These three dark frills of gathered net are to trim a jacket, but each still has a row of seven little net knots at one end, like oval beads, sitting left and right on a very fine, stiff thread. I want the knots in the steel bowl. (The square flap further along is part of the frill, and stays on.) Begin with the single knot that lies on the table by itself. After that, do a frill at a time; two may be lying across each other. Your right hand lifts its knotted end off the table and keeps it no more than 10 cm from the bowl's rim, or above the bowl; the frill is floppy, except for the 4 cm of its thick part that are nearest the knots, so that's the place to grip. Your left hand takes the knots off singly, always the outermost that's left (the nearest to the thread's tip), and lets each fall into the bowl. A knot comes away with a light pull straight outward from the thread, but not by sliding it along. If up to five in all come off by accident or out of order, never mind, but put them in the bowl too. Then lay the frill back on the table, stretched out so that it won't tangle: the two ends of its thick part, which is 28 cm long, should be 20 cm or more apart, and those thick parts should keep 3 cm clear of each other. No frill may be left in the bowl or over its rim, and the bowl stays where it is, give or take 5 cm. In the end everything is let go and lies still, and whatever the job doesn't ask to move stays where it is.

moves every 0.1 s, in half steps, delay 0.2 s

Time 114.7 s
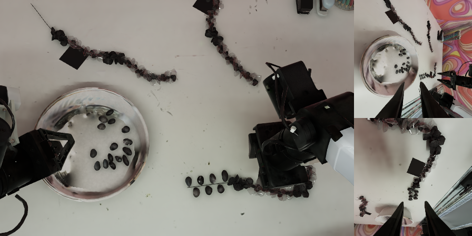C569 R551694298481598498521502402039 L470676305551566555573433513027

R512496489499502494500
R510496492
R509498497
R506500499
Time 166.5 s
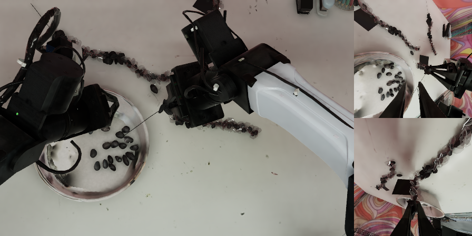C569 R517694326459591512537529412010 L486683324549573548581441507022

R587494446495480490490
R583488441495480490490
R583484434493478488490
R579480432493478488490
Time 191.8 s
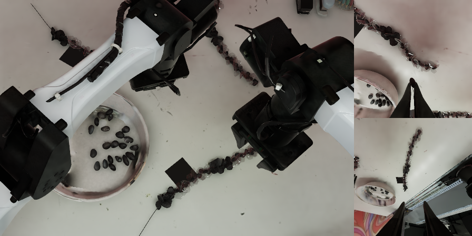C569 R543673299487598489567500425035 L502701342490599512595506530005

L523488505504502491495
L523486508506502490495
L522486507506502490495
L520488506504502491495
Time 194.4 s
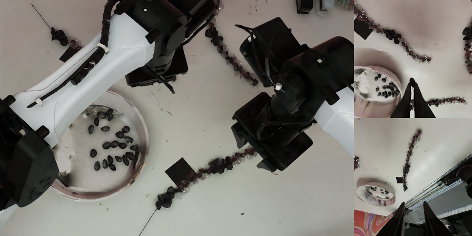C569 R543673299487598489567500425035 L499688337496598517597500522005

L458512469517530504495
L456524465513528506495
L459528467517530504495
L463532472521532501495
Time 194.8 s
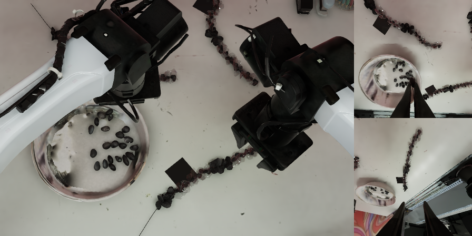C569 R543673299487598489567500425035 L489686327496598521599501510005

L467540474519530503495
L472554480519530503495
L479564489521530501495
L480570490518528502495
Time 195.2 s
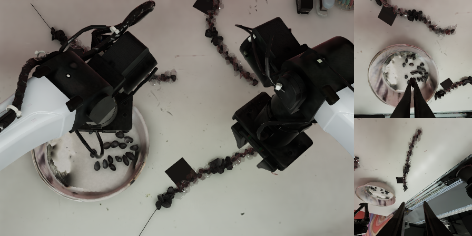C569 R543673299487598489567500425035 L482690319500596527600501498004

L484558495516520501495
L489544498514514500495
L496528507513510499523
L501518510509506501523
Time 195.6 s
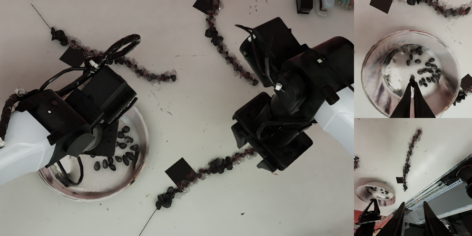C569 R543673299487598489567500425035 L477699314502595531599501489004

L504512512508506503518
L501512510505504503500
L498514506504504505500
L497514505504504505500
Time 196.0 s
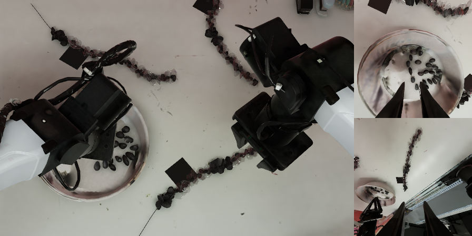C569 R543673299487598489567500425035 L478699315504594533599500488027

L496468502508516503500
L494420498510528499500
L474388478514538497500
L457372460516542494500
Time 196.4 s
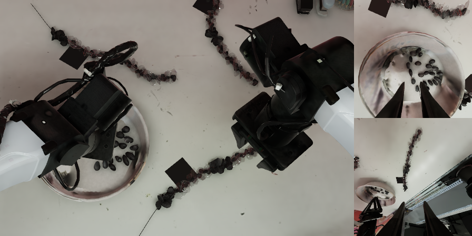C569 R543673299487598489567500425035 L477697315505593536598502482027

L432392435512544496500
L417420418507544500500
L411446405502546504500
L411452402500548504500
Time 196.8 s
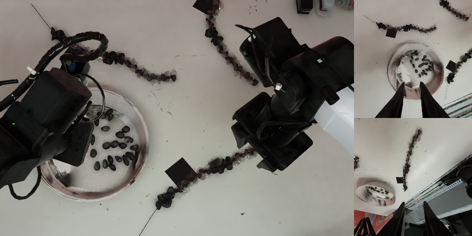C569 R543673299487598489567500425035 L469674309519586547593499463027

L444474428495538504500
L476498452491528503500
L503514473488520504500
L509516487489512502500
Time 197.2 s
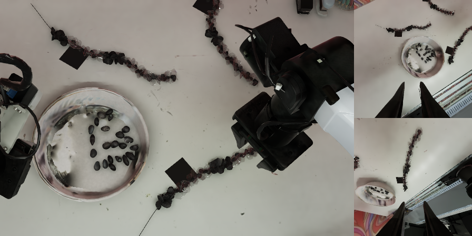C569 R543673299487598489567500425035 L457665299526583549586503450027

L507510493491506499500
L509504494493504496500
L506502494495504497500
L504500498
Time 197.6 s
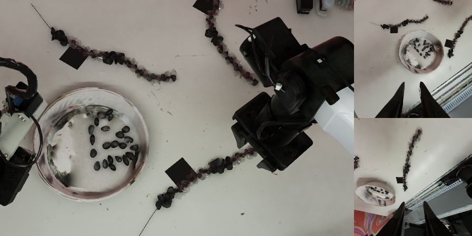C569 R543673299487598489567500425035 L458668297526586544584502446027

hold
hold
L501496503
L501496503
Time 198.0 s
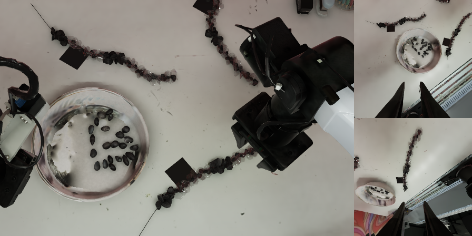C569 R543673299487598489567500425035 L458668297527587542583501444027

L501496503
L499496502
L501496503
L499496502
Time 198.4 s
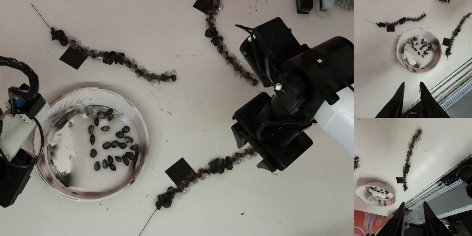C569 R543673299487598489567500425035 L458668297527587542583501444027

L499496502
hold
hold
hold
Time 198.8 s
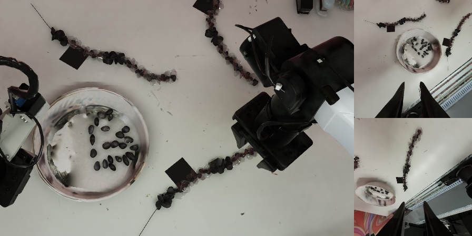C569 R543673299487598489567500425035 L459668297527587542583501444027

hold
hold
hold
hold
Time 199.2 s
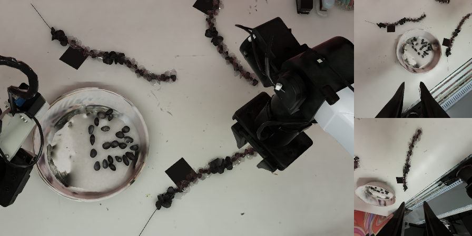C569 R543673299487598489567500425035 L458668297527587542583501445027

done
